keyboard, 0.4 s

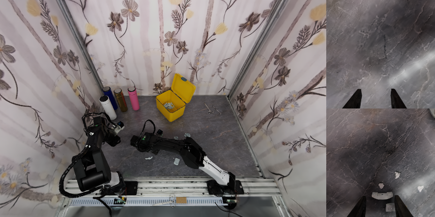R -45 874 376, 21 90 39, 86 2 -51, 41. L -302 819 397, 19 94 28, 82 1 -57, 41. Camera 897, 1 77 63, 100 -1 0

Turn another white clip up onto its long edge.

R> x1
